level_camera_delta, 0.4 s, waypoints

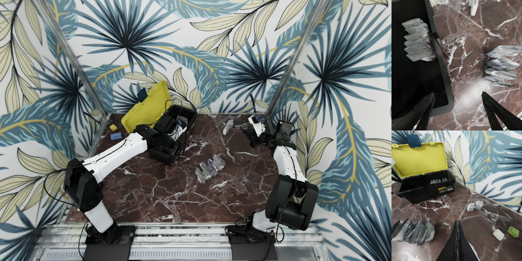R 240 659 520, -62 38 68, 74 0 67, 0. L -90 704 466, 30 87 39, 79 0 -62, 83. Camera 894, 0 78 62, 100 0 0

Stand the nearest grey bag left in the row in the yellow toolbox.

R500500500500500500500 L545524389498518502501
